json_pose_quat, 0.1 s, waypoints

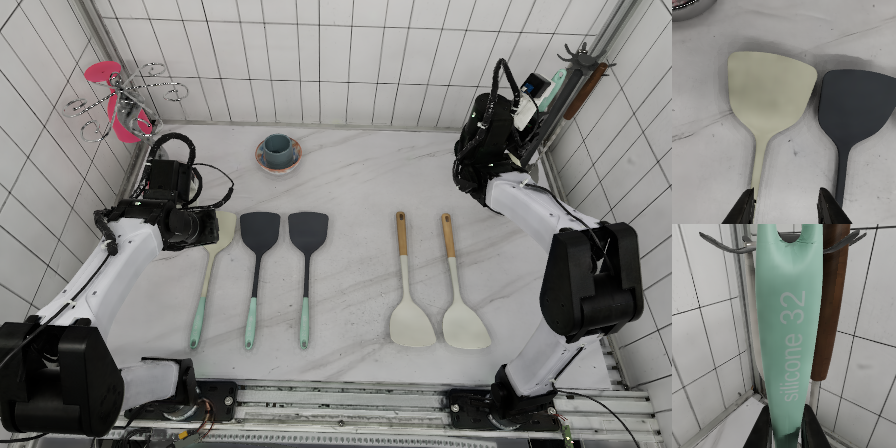R 479 -354 316, 58 -81 -1, -81 -58 -2, 14. L 301 292 132, 45 -4 -89, 16 -98 12, 35. Camera -126 30 850, 54 -1 -84, 2 -100 2
{"right": {"position": [0.479, -0.354, 0.316], "rotation": [0.315, 0.631, -0.330, 0.627], "gripper": 0.014}, "left": {"position": [0.301, 0.292, 0.132], "rotation": [0.041, 0.968, 0.093, 0.228], "gripper": 0.035}}

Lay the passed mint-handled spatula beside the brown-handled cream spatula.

{"right": {"position": [0.453, -0.314, 0.316], "rotation": [0.274, 0.621, -0.353, 0.644], "gripper": 0.000}, "left": {"position": [0.323, 0.233, 0.142], "rotation": [0.147, 0.946, 0.144, 0.249], "gripper": 0.036}}
